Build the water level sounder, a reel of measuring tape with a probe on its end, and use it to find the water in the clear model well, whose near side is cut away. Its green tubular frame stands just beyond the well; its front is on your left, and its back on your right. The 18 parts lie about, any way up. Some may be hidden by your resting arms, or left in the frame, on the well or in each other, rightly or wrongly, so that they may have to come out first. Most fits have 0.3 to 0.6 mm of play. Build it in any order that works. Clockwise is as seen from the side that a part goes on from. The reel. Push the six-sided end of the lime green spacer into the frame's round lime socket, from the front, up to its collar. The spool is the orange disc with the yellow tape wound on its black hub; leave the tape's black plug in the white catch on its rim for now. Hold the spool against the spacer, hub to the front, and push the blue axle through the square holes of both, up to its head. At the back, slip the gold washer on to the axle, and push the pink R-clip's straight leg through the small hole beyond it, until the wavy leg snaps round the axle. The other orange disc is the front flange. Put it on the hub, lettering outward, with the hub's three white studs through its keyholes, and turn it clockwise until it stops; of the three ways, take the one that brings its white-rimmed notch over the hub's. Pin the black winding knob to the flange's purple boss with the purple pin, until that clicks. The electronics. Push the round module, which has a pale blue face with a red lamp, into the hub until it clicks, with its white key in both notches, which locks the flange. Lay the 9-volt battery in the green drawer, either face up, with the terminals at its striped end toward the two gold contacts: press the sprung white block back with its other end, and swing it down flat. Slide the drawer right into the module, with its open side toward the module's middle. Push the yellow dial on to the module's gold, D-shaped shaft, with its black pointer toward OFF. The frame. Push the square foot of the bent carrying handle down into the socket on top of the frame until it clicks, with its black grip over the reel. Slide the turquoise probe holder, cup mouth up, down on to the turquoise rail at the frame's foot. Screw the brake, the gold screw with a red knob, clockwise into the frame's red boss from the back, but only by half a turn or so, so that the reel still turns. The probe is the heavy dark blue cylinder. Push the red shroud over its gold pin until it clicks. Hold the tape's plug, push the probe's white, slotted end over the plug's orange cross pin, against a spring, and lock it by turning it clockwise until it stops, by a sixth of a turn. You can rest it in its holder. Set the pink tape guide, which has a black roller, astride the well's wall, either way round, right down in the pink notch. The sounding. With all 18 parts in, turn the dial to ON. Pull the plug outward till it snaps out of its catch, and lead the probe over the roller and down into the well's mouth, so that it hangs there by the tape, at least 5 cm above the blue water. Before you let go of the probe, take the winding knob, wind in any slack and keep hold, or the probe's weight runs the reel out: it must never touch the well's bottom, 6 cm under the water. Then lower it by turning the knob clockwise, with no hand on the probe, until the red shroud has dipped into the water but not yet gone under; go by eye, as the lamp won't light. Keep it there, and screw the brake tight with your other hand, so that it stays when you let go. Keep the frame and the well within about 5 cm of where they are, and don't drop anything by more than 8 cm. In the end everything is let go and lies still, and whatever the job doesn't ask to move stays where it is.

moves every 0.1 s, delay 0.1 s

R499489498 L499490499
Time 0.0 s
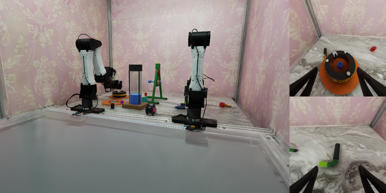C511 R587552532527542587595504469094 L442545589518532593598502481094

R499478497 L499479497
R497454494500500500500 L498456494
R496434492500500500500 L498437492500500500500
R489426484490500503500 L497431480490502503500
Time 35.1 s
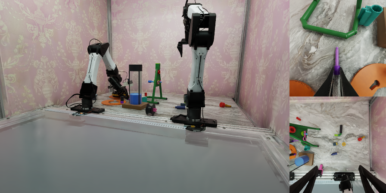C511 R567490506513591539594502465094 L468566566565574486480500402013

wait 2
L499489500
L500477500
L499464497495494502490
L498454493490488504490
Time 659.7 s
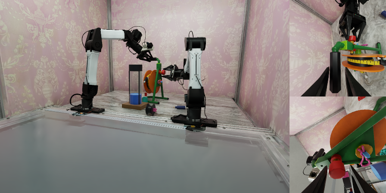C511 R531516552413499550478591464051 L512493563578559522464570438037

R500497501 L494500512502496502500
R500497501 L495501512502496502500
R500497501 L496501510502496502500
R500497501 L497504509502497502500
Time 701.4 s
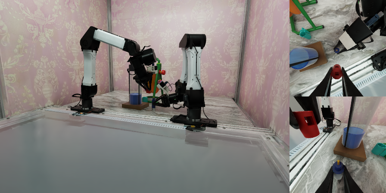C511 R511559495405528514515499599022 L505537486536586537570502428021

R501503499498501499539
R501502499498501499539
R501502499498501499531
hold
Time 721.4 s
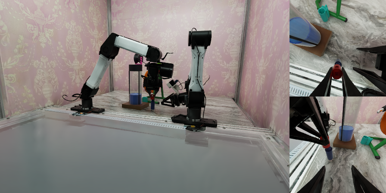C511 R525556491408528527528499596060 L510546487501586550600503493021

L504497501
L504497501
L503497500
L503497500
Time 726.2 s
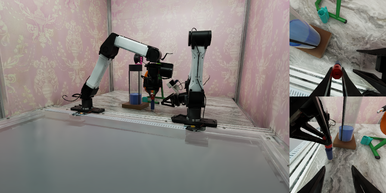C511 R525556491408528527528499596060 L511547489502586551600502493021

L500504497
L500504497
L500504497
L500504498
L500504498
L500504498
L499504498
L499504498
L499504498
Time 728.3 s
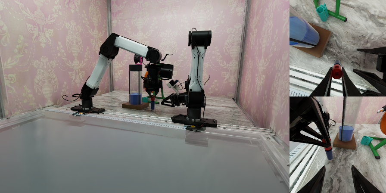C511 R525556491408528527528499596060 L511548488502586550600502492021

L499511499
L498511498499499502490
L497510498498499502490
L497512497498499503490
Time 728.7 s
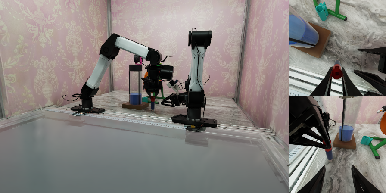C511 R525556491408528527528499596060 L511549488502586551600503492021

L496513496497499503490
L496514496497499504490
L495515495497499504490
L495517495497499504490
L495517495497499504490
L495517495497499504490
L495516495497499504490
L495516495497499504490
L496513497498499503490
L497510498
L498507500499500501490
L499503501500500501490
L499502501
L500501501500500500490
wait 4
L500501501500500500530
L500501501500500500530
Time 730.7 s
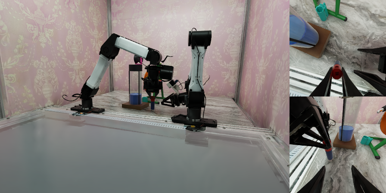C511 R525556491408528527528499596060 L511550488502586551600502492023

L500500501500499500525
L502496502
R498497505498502502474 L502484499
R496494510496505505474 L502473496
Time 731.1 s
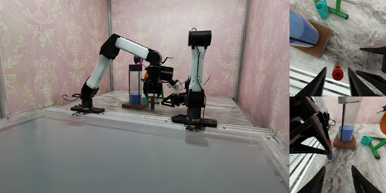C511 R525556491408528527528499596054 L510551488501586550600504492050

R494491513494507507486 L502459493500499498500
R493490514492508508500 L500451491499499498500
R493486518493509509500 L503444495494495492500
R494484521493510509500 L507439499488492486500
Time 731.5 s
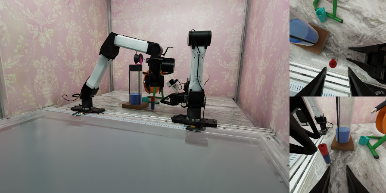C511 R524555494408524531533507594034 L514540485506587548600497493050

R494483522494511509500 L508435506485489481500
R495480524495512509500 L508428511483488476500
R494478527495514510500 L506419517484488473500
R493475529495515512500 L505415519484489471500
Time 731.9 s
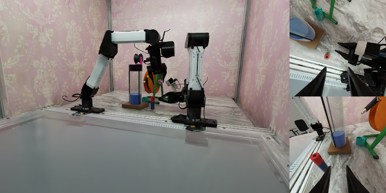C511 R521553499409520536539520590034 L519524486517591537598480503050

R490468537491520517500 L502418521487490471500
R488460545487526521500 L499423524488490472500
R486451556485532527500 L495430525491490474500
R486446565482536531500 L495433526493491474500
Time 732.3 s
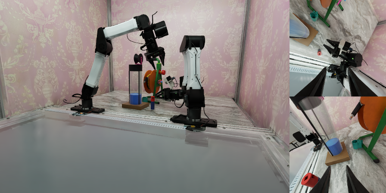C511 R516548507412515546548539579034 L520503493536589529589458517050

R489446567482538533500 L494433529495491474500
R492448566481538532500 L493430534497490472500
R497464555485530524500 L490426541499488470500
R499478544491522516500 L486425546501487469500
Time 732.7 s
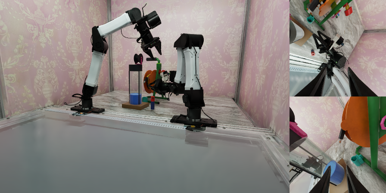C511 R507536523425505565553564555034 L517489503548582530578444528050

R504490528495515509500 L482427551504486469500
R505494517498510506500 L480430554506485470500
R505491509501507504500 L478440559510484474500
R502487506504504504500 L478448563512483477500
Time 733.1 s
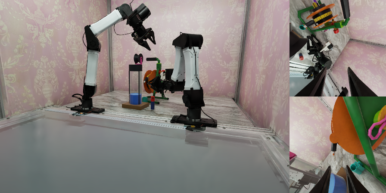C511 R507535531433507574554573542034 L510474519560570540559428538050

R501486506505504503500 L478461567515482482500
R501485505505503503500 L477467569516482484500
R501485505505503503500 L478477569516484488500
R501486503505502503500 L480483568516485490500
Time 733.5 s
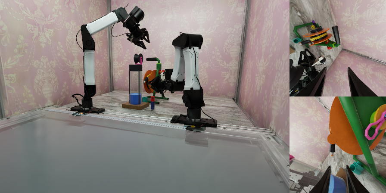C511 R507535532435507576555574540034 L502472540555562556545421542050

R500488502505501502500 L483493565515489493500
R500492500503500501500 L486500561513492495500
R500496500 L489505555511496496500
L494508550509499495500
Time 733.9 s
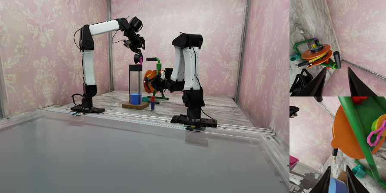C511 R508532532436503577554573542034 L494483563541561567543422545050

L499515544507503495500
L502521543505505496500
L505527540502508496500
L508531538500510495500
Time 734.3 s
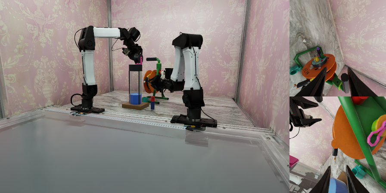C511 R508532532436503577554573542034 L490496574539565566545425548050

L510536533498514493500
L511538529497516492500
L513541524494519488500
L516542520492522485500
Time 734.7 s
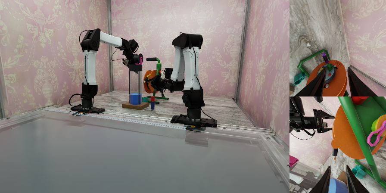C511 R508532532436503577554573542034 L488516583543573553550432554050

L518544513489526479500
L520544507486530473500
L520534497484532465500
L520523491484533459500
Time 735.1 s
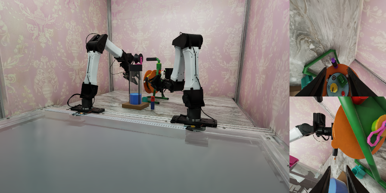C511 R508532532436503577554573542034 L488542586563574522550439561050

L518504486486531455500
L516490485488528453500
L522482486494521463500
L528480489500515473500
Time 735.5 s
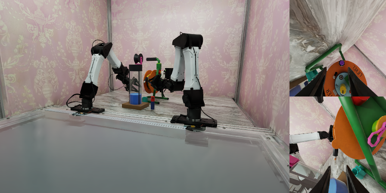C511 R508532532436502577554573542034 L490551583585552495542437565050

L523478493504510482500
L517479497505507487500
L509483499504504490500
L505486501503503493500
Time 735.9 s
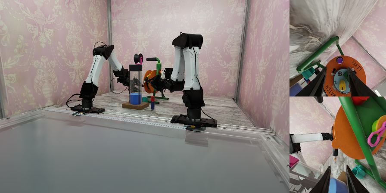C511 R508532532436503577554573542034 L495549581591540488538432563050

L504488500502503494500
L504488500502503494500
L504489501503502495500
L503491502503501496500
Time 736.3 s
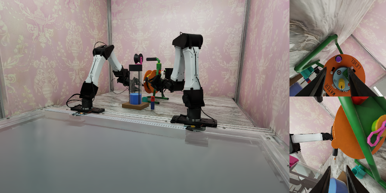C511 R508532532436503577554573542034 L496548581592536487536430562050

L502494502
L501496501
hold
hold
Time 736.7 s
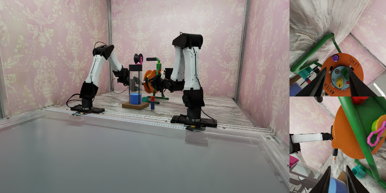C511 R508532532436503577554573542034 L497546582593534487535428560050

hold
L507503498
L515506497
L514507497
L515511497
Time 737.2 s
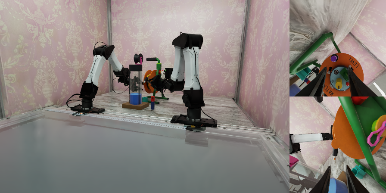C511 R508532532436503577554573542034 L500545580593533486534427559050

L513515500499498503500
L512518501499497503500
L509517501499497503500
L508515502499497503500
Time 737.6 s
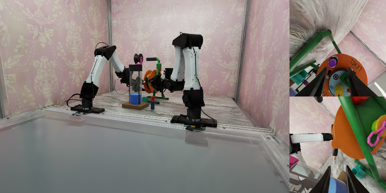C511 R508532532436503577554573542034 L504547579593532485535427559050

L507513503500497503500
L508514502500497503500
L508514502500497503500
L508514502500497503500
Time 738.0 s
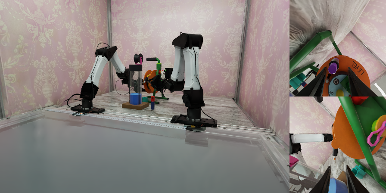C511 R508532532436503577554573542034 L506548579594532485534428560050

L506514502500497503500
L503513503500497503500
L501512503500497503500
L500511503500497503500
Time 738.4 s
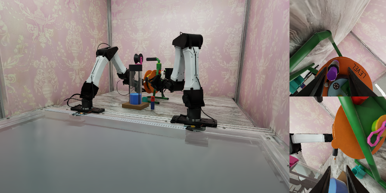C511 R508532532436503577554573542034 L508548579594532485534428560050

L500511503500498503500
L500511502500498503500
L500510502500498503500
L500506501
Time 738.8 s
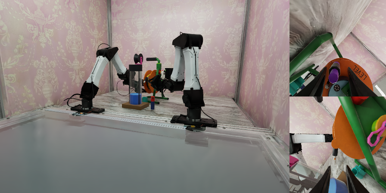C511 R508532532436503577554573542034 L508550579593533486535428560050

L500503500
hold
hold
hold
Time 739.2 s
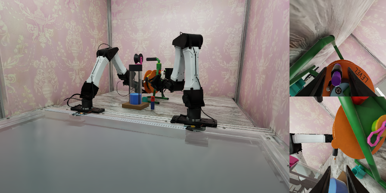C511 R508532532436503577554573542034 L508551579593535487535429561050

L500500500500501500460
L500499500500501500460
L500499500500501500469
L500499500500500500480
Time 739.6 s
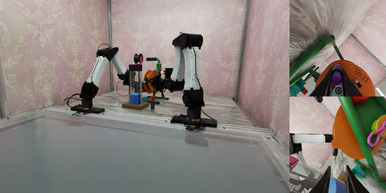C511 R508532532436503577554573542034 L508551579593535487535429561022

L500499500500500500480
L500499500500500500480
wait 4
R499505501503500494500 L501495505
R498510503505500488500 L502491511500500499490
R499510503505501489500 L502491511
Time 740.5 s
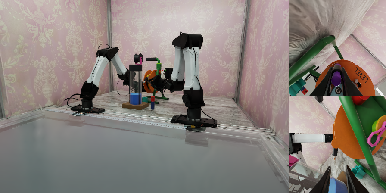C511 R508532532436503577555572543034 L508551580593535487535429561022

R499514504504501487500 L503489511
R499518503503501487500 L503488509
R498520504503501487500 L503487510
R499521504502501488500 L503487511
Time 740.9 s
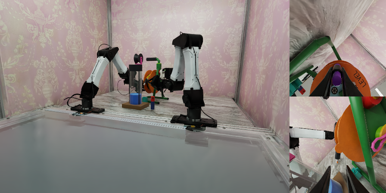C511 R507532533436504577562562548034 L509549582593536487536430562022

R499519503500501491500 L502489508
R500518503501501490500 L502489507
R499518503501501489500 L502489507
R499521503501501487500 L502487508
